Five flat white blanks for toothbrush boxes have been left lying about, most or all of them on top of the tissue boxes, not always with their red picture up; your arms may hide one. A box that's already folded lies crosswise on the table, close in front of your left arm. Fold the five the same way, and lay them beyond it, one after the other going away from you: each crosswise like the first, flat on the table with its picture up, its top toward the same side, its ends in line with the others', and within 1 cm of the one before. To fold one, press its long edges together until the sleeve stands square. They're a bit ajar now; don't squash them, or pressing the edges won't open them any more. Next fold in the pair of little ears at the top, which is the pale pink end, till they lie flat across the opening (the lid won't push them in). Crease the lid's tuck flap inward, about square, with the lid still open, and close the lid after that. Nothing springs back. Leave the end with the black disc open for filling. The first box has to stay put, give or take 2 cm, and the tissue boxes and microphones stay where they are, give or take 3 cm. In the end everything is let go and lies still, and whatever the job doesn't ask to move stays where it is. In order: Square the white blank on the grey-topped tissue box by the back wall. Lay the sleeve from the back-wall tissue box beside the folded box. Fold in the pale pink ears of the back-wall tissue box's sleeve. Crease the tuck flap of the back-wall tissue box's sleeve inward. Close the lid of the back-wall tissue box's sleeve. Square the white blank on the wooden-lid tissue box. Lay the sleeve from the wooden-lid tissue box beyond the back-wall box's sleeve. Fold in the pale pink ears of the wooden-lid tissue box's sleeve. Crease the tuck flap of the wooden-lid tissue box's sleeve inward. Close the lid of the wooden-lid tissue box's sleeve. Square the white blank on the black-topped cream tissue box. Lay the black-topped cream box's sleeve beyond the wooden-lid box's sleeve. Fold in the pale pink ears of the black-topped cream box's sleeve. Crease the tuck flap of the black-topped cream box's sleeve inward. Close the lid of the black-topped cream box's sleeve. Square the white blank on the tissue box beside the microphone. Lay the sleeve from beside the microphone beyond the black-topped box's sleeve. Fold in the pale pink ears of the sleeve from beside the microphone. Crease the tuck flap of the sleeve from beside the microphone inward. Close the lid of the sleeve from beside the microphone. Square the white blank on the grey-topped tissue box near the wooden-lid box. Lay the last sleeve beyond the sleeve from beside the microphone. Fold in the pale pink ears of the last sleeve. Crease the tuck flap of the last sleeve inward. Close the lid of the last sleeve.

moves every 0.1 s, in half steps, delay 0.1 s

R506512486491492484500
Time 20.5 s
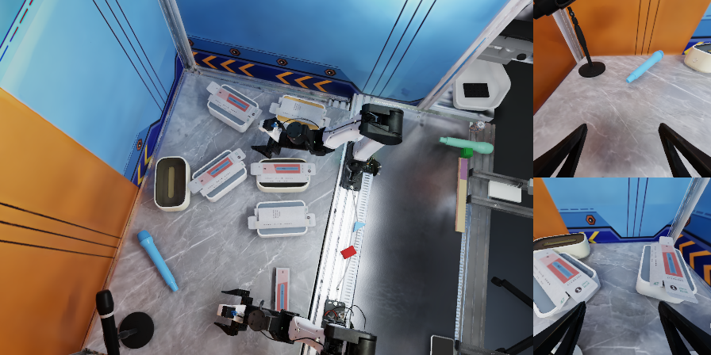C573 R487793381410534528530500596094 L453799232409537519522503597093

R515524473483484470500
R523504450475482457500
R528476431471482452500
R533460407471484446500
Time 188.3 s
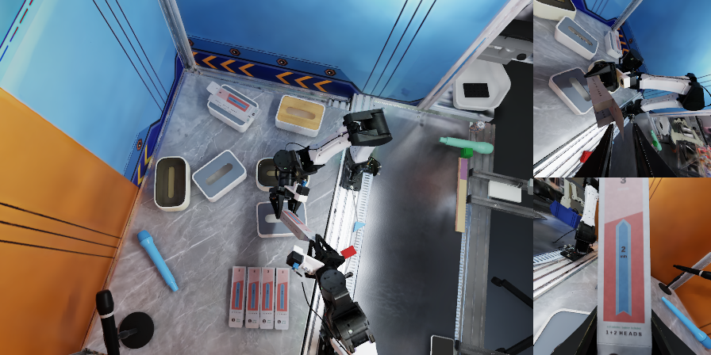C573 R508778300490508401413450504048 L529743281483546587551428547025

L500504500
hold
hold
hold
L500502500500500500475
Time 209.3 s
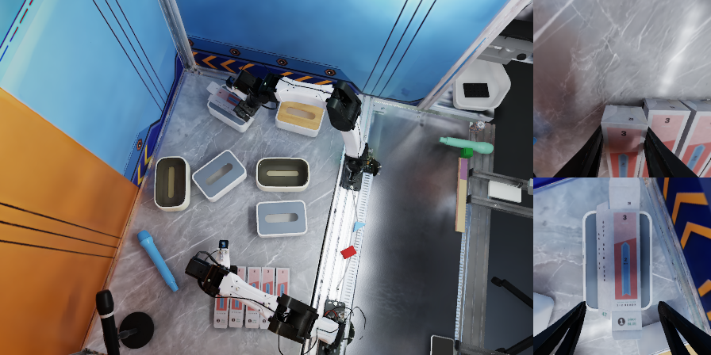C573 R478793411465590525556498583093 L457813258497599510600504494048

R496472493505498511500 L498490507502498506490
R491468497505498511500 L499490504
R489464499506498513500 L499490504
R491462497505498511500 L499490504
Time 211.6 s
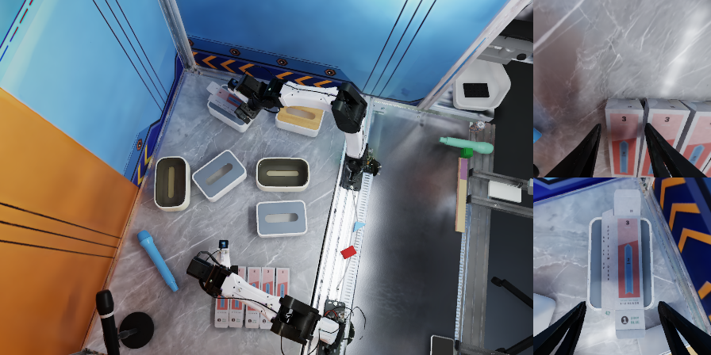C573 R477794411461587530556497583093 L456812258494599511600507496057

R495546504
R493534504 L502496499499500498506
R495528504 L506492498499500498506
R495524504 L506484498499500498514
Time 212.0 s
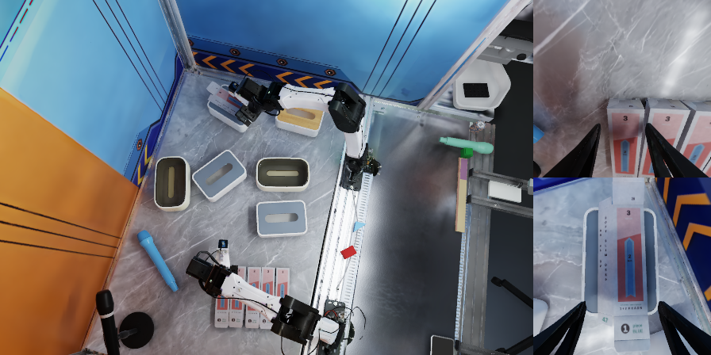C573 R477797411460587530556497583093 L456811258494599511600507496062

R497524503498498494500 L507478496499500496510
R499524502498498494500 L505464496499500498509
R499524502498498494500 L507456496499500498505
R499518502 L509446495
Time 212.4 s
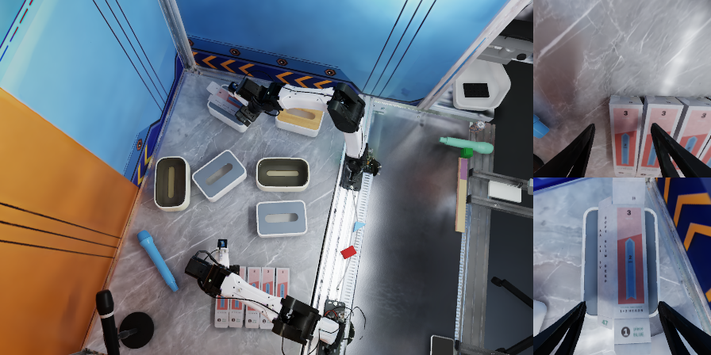C573 R477799411461588529556497583093 L456808258494599511600506496075

R497506503 L511438495
R497498503 L511430495
R496496501 L513428494
R496494501 L513436494
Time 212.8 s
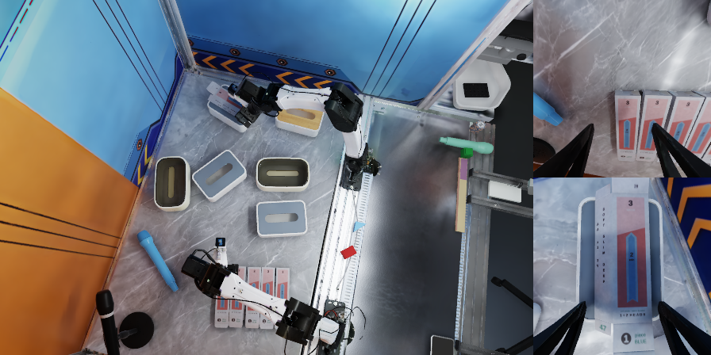C573 R477801411462588529555496583093 L455798258493599511600507496076

R496494501 L513444494
R497496503 L511460495
R496496501 L511474495499500496500
L511492495
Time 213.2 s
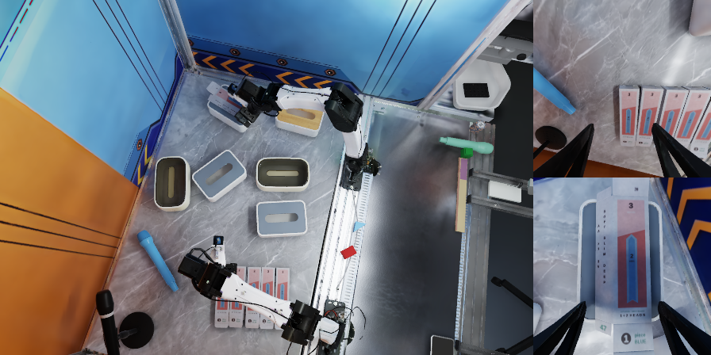C573 R477800411462588529555496583093 L455789259492599512600509496076

L509502495
L507504496
L506504498
L504502499
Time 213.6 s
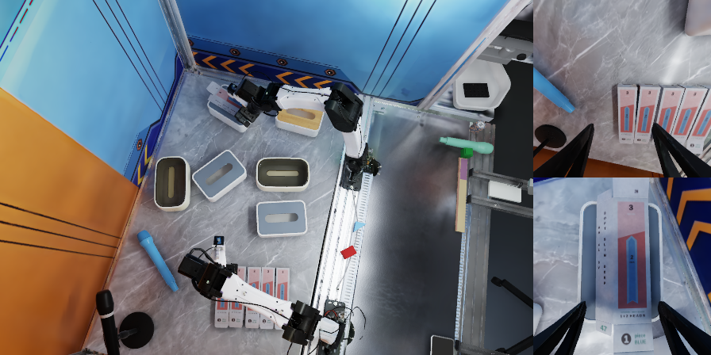C573 R477800411462588529555496583093 L456789258493599511600507496076

L504502499
L504502499
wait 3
R501506502502500499500
R501512502
R500520500504500499493
R501526498503500497493
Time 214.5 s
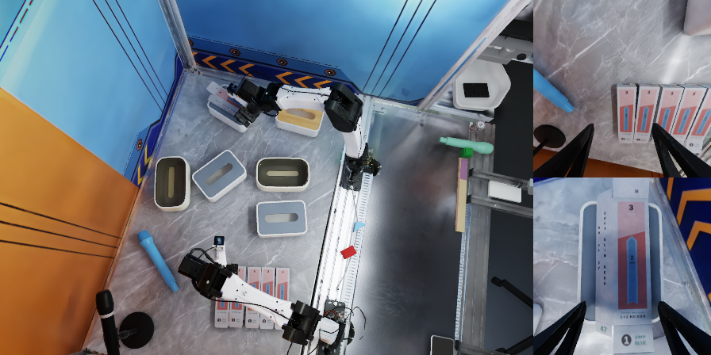C573 R476801411461587529555497583089 L456789258494599511600507496076

R505526496
R507524496
R509518495
R509516495
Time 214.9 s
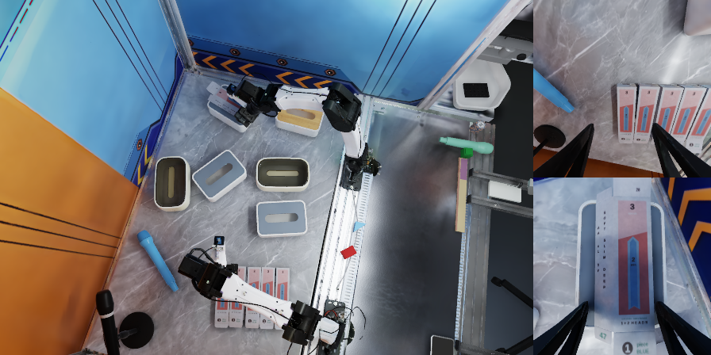C573 R476802411461587529555496583087 L456789258494599511600507496076

R509514495
R509514495
R507512496
R509512495
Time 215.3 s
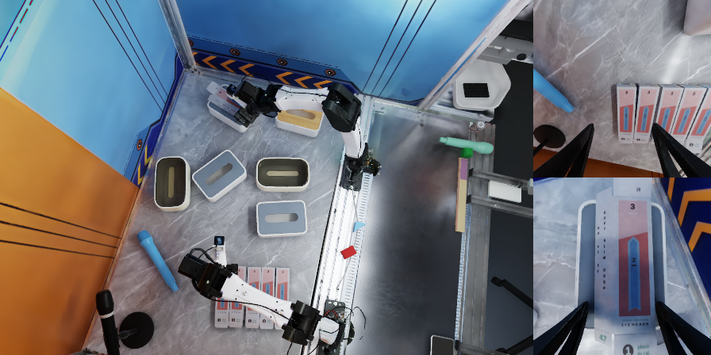C573 R475802411461587531555496583087 L456790258494599511600507496076

R511512495498500494494
R513512494498500494494
R515512495498500494488
R516512499498500492491
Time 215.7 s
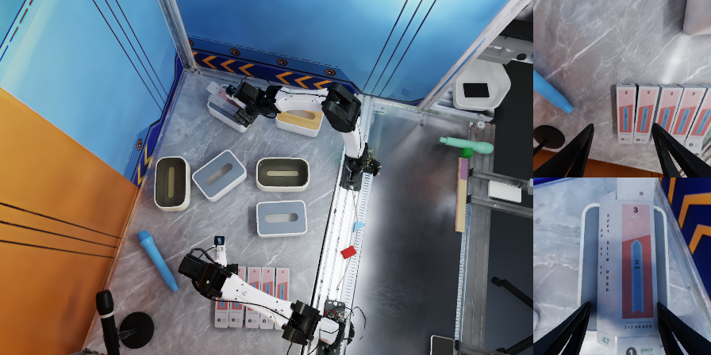C573 R474802411459586531555496584078 L456790258494599511600506496076

R520510503501502489494
R520510503503502489500
R517504501505502488500
R518502503506502486500
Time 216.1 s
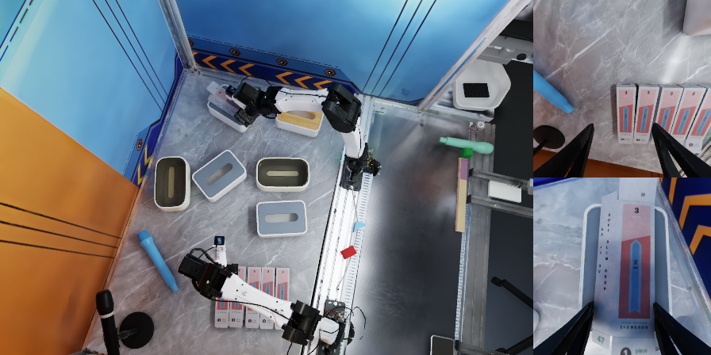C573 R474802411459586531555495584073 L456790258494599511600506496076

R517496501505500488494
R515490500501500489494
R512488497496498493491
R509484495493498498492
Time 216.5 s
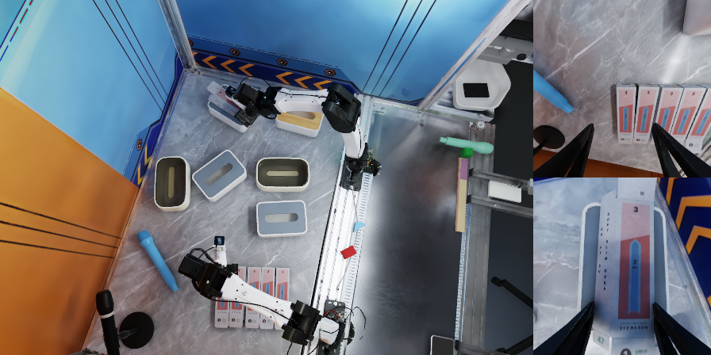C573 R475802411462586533555492583070 L456790258494599511600506496076

R505484494488498501489
R504488493487498504491
R503490497487498504490
R492482507491500511494
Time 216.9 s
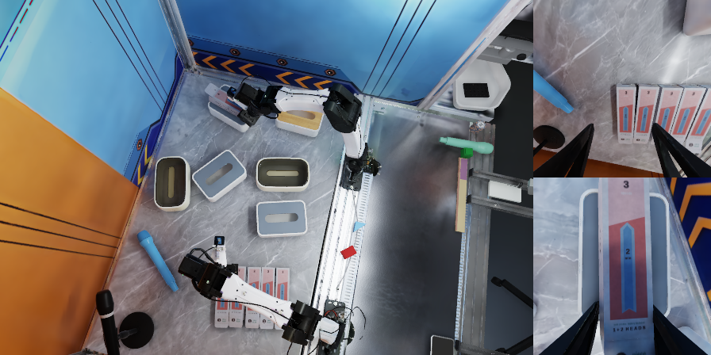C573 R477802409464589529554494584058 L456790258494599511600506496076

R490480507495502512500
R490480507497502511500
R489478505498500509500
R489478505498500509500
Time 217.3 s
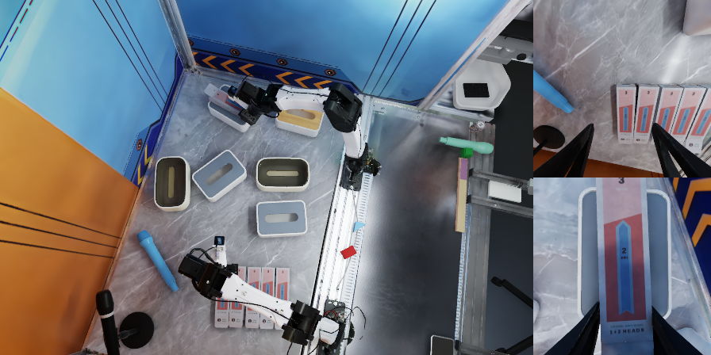C573 R478803409464589527554496584055 L456790258494599511600506496076

R489478505498500509500
R489478505498500509500
R488478503500500508500
R488478503500500508500
R488480503502500508500
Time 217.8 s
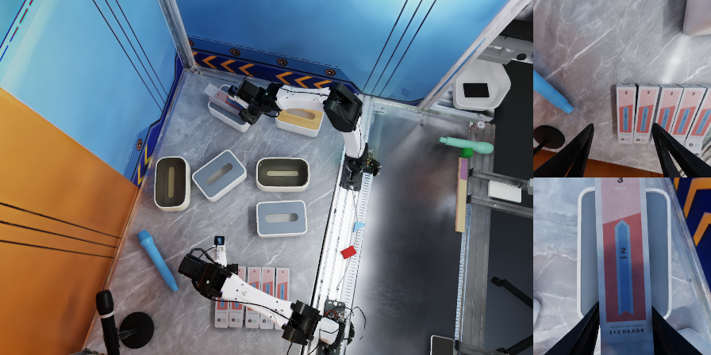C573 R478803410464589526554498584055 L456790258494599511600506496076

R488480503502500508500
R488480503502500508500
R488480503502500508500
R488482503502500508500
R488486503502500506500
R490490503
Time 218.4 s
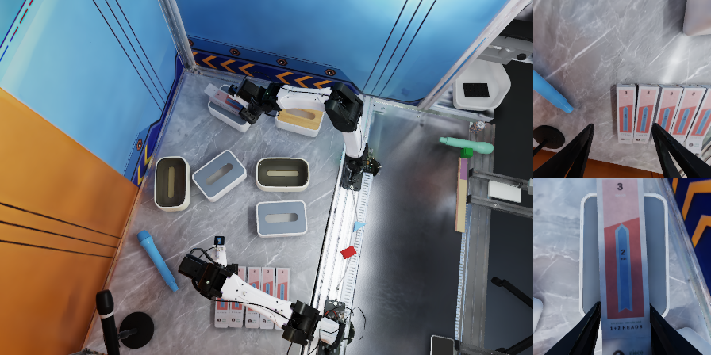C573 R477801410462589526554498584055 L456790258494599511600506496076

R492494502
R494498502
hold
hold
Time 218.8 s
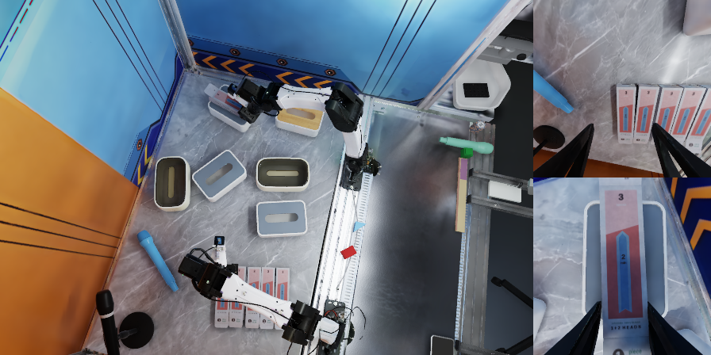C573 R477800410461588527554498584055 L456790258494599511600506496076

hold
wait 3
R500506500505502496508
R500508500510502493508
R500508500510500493500
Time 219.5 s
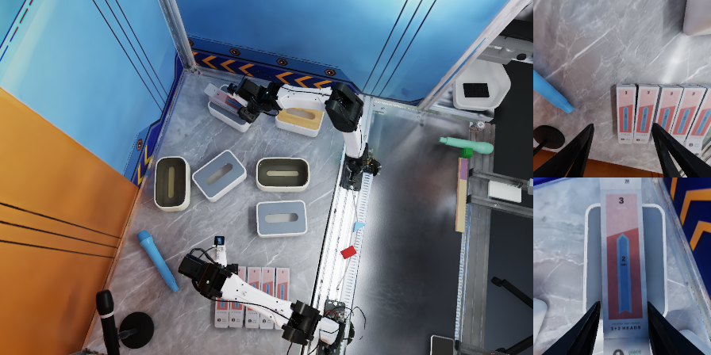C573 R476800411461588528554498584061 L456790258494599511600506496076

R502508501508500493500
R502510499505500494500
R502510499505500494500
R501510498503500495500
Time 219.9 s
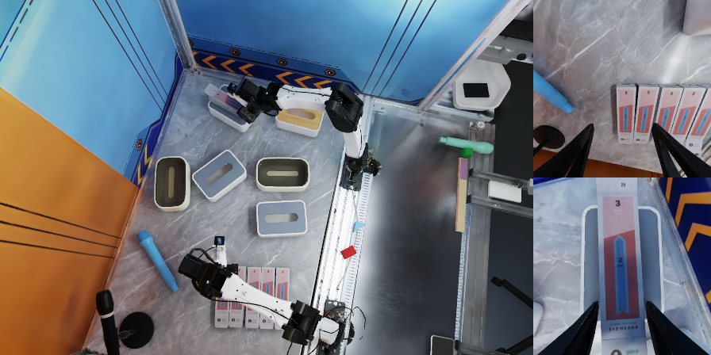C573 R476799411462587530555496583061 L456790258494599511600506496076

R501510498503500495478
R501510498503498495478
R501510498501500496487
R504514501501500496492
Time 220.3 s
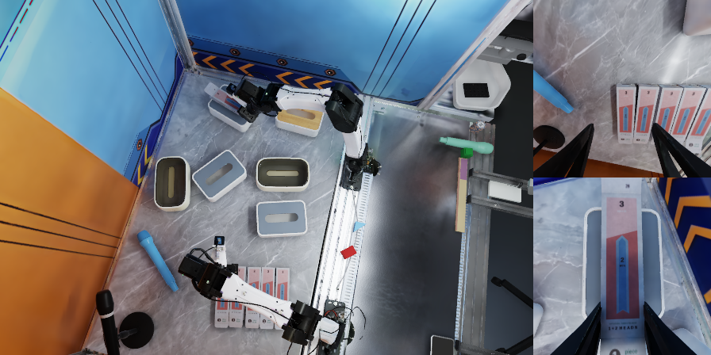C573 R476799411462587531555494583048 L456790258494599511600506496076

R504514499499500496492
R504512499499500496492
R505502496
R509494495498500494490
R510474497498500494490
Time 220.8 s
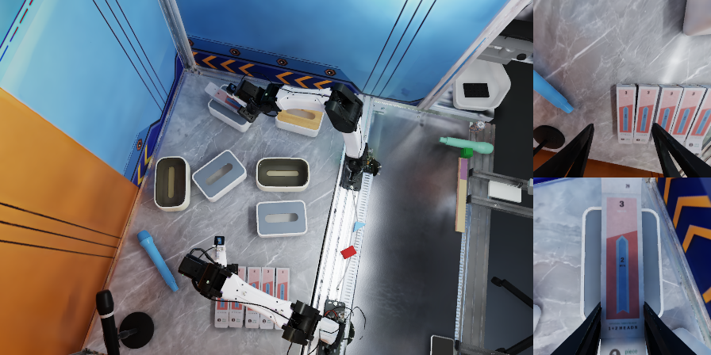C573 R476799411463587532555493583048 L456790258494599511600506496076

R510456497496500495490
R505442482498496499490
R506436463496490501490
R511440426491466511490
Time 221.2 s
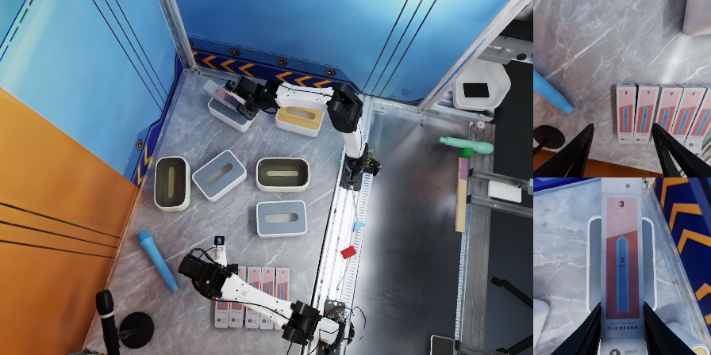C573 R476794410464588531554493584048 L456790258494599511600506496076

R515430397488444524490
R526426377487432535490
R528432369487428541490
R526444361490426543490
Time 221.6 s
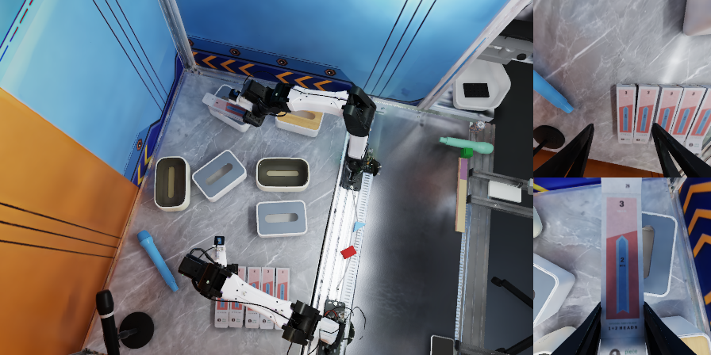C573 R481787395450585515532502595048 L456790258494599511600506496076

R525454359490426543490
R526458357490426545490
R529458358491426547490
R529458358494428550490 L504492507511502509506
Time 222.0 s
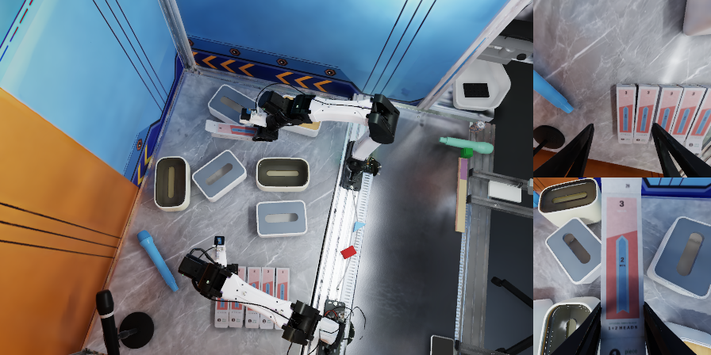C573 R487784373435575488493510599048 L456790258494599511600506496077

R531458357494428550490 L509484516524504518506
R531458359493428552490 L541458519535506527500
R532458363493428552490 L560426526546508534500
R535458364493428554490 L583404527551508537500
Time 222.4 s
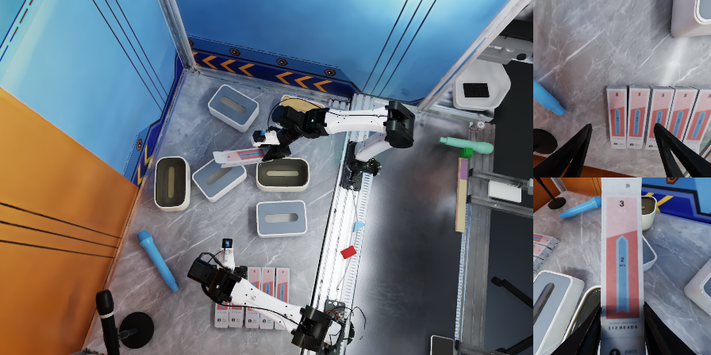C573 R492783355430563466463509593048 L466789257490597521599511495081

R537458364494428556490 L595398530552510535500
R540458367492426559490 L603404530550510529500
R543456370493426561490 L606410527549508523500
R544456374492426563490 L607412524547508519500
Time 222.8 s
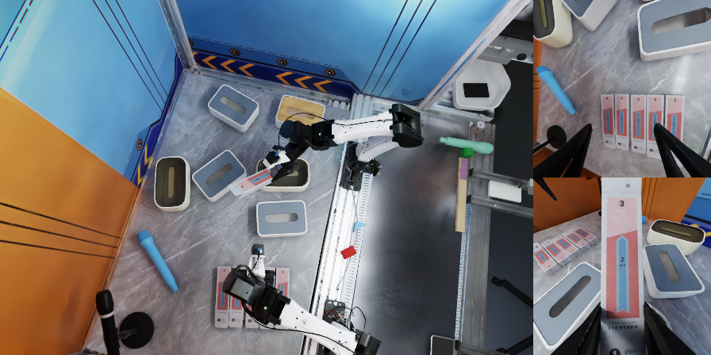C573 R497782335435548441433501575048 L485773258477587543596529494081

R547456376492426565490 L609412524548508515500
R549458383490424565490 L607412524550508512500
R551462389488424566490 L607414524549508511500
R554468401488424564490 L605414529551510510500
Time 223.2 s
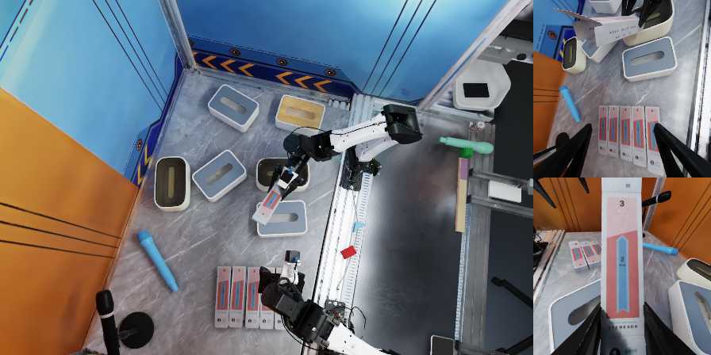C573 R502780314453529417412482543048 L507758260472570566592540496081

R556470408486424565490 L601412533553510509500
R549472427487430560490 L585420541553514509500
R544474443485438555490 L573426549552516507500
R533472463487450548490 L544444556546516507500
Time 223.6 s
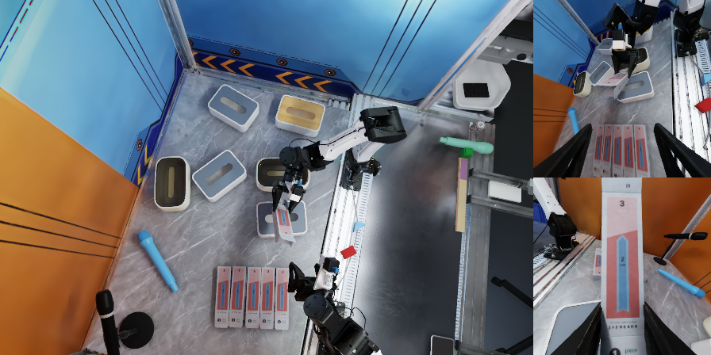C573 R506782303476517404408465517048 L526749265480550584589546494081

R522466475488458543490 L523458558542514506500
R512468486491470532490 L500466550534506509500
R508478493492478523490 L490468543530504510500
R510486497496486514490 L485468540524500510500
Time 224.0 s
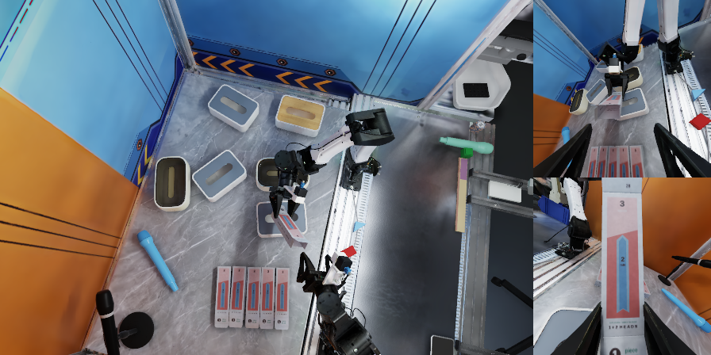C573 R506779300485511402412454508048 L529749270485542589588547493081

R510488499497490509490 L480472539519496509500
R511486501496492507490 L483474541514496506500
R511486501495492506490 L481480541512496505500
R511488501497492505490 L480486537509496503500
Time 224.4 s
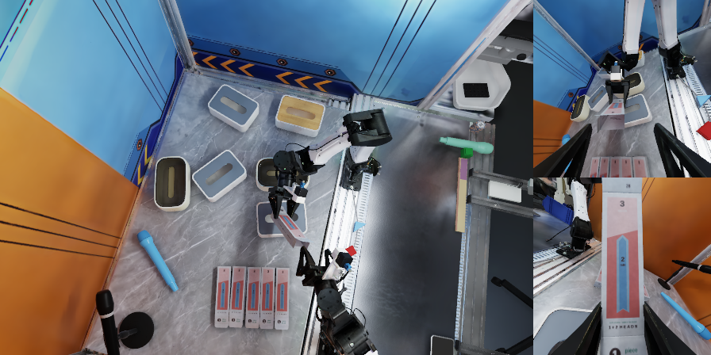C573 R506779300486510401413451507048 L529749274486539591587548493081

R511490501497492503490 L483490534509496503500
R509492502499494502490 L485484527509496503500
R506494500 L487480520510494505500
R502494501 L486478515510494505500
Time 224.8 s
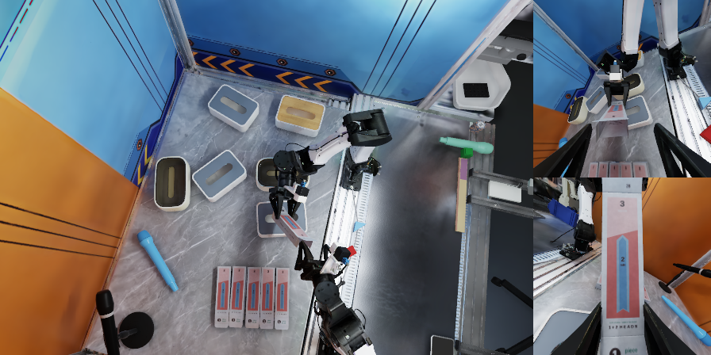C573 R507778300490509401413451505048 L528750277487539591587548492081

R502496501 L485478513509494503500
L484478511509494503500
L484478511509494503500
L486482510509496503500
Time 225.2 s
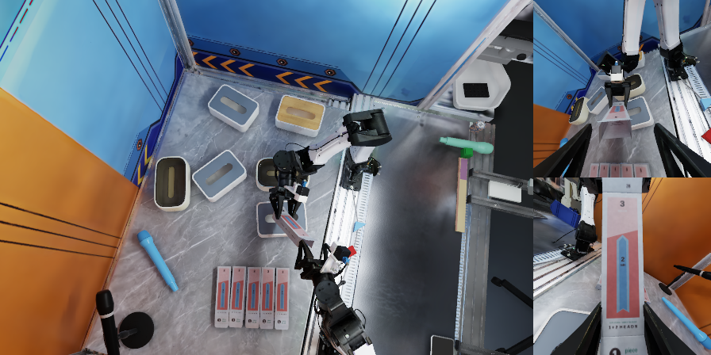C573 R508778300490509401413450504048 L528749278486538592587549493081

L490486507507496502500
L495492504
hold
hold
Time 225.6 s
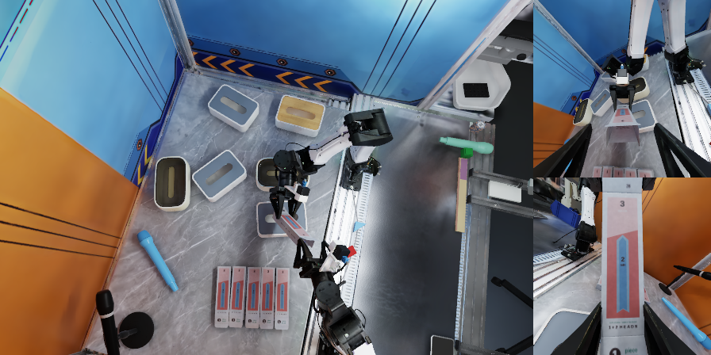C573 R508778300490509401414450504048 L527747279484534593586550497081

hold
L502504499
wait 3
L501510498505506496500
L501520496513510494500
L491528490515506494500
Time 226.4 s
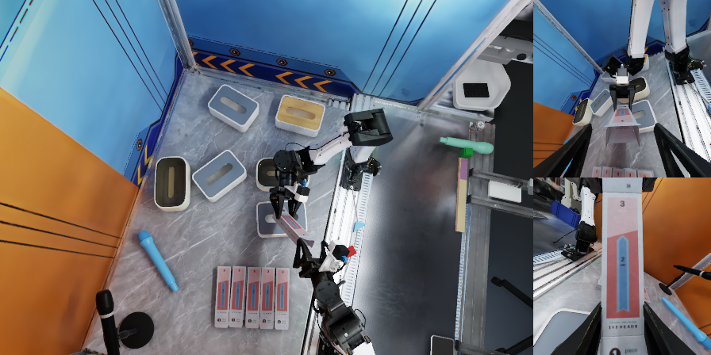C573 R508778300490509401413450504048 L526751279485534593587549497081

L484522488513502496500
L493498496513502500481
L502486501511504503481
L509480503509506503489
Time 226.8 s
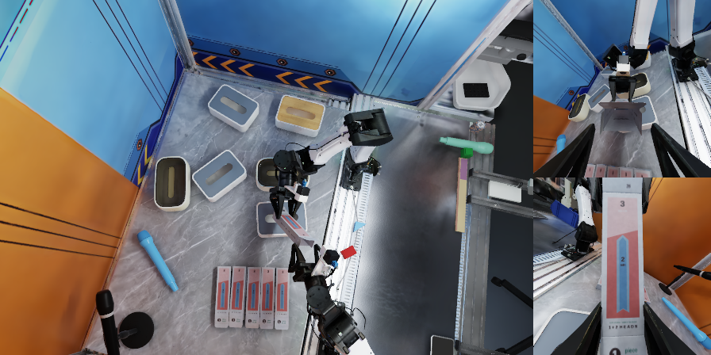C573 R508778300490509401413450504048 L523755277483531593588547500063

L509484502507506502500
L508488500504506501500
L508490500504506501500
L506490500504504501461
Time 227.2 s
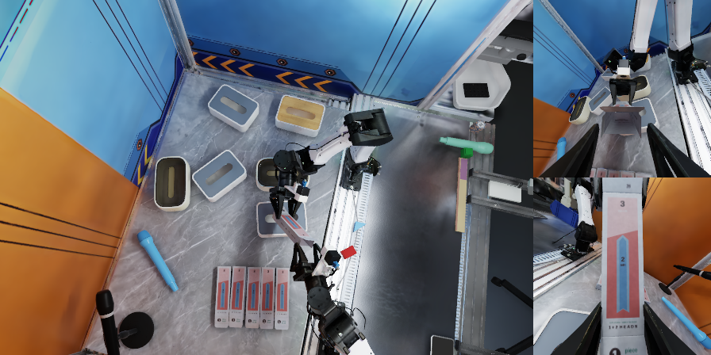C573 R508778300490509401414450504048 L524754277485530594588547499063

L502492499502502501461
L502498499500500500479
hold
hold
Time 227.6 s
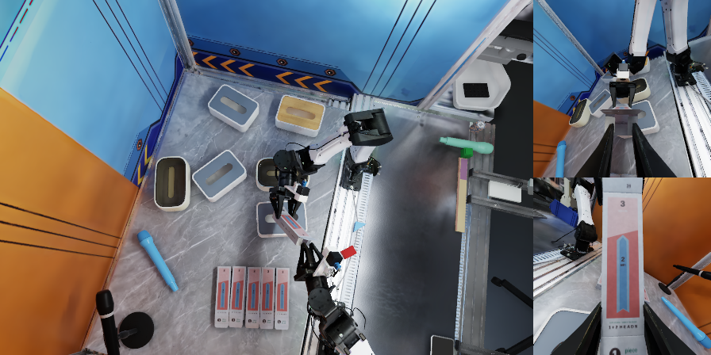C573 R508778300490509401414450504048 L524753277486528595588547499025

hold
L495504506
L491506513501498502500
L489512518
L488518522500498500500
L492516517
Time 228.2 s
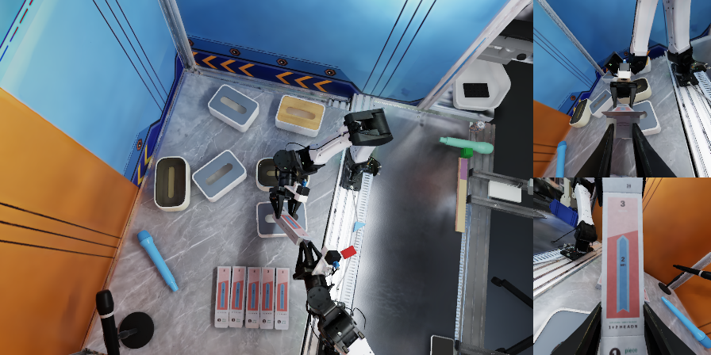C573 R507778300490509401414450505048 L523754279485528595588548500025

L495512510
L495510506
L497510503
L497510503
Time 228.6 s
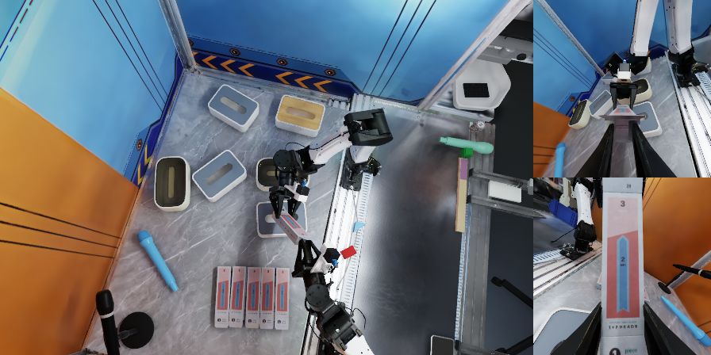C573 R507778300489509401413450505048 L523754280485527595588548500025

L497510503
L497510503
L497510503
L499510502
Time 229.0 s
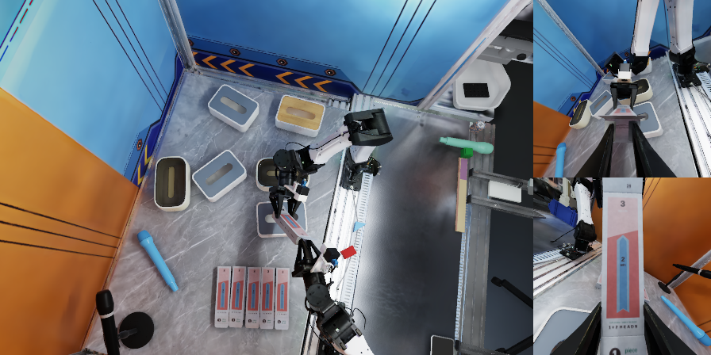C573 R507778301489509401413450505048 L522754280485527595588548500025

L498510501
L498510501
L500508500
L500508500
L500508500
L500508500
L500508500
L500508500
L500508500
L500508500
L506504479498500486500
L515502460500500473500
